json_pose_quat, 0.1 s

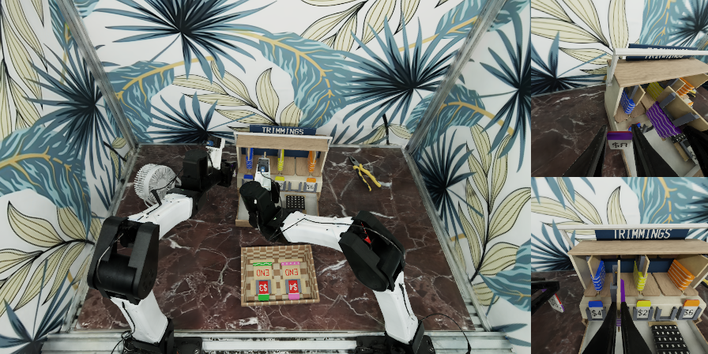R 455 44 170, 98 -6 -20, -6 -100 -1, 4. L 496 153 178, 82 -44 -38, -41 -90 17, 31. Camera -115 58 879, 62 -2 -78, -1 -100 2
{"right": {"position": [0.455, 0.044, 0.170], "rotation": [0.014, 0.774, -0.028, 0.632], "gripper": 0.004}, "left": {"position": [0.496, 0.153, 0.178], "rotation": [0.187, 0.819, -0.128, 0.527], "gripper": 0.031}}

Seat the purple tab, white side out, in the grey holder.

{"right": {"position": [0.469, 0.044, 0.168], "rotation": [0.012, 0.776, -0.025, 0.630], "gripper": 0.001}, "left": {"gripper": 0.020}}
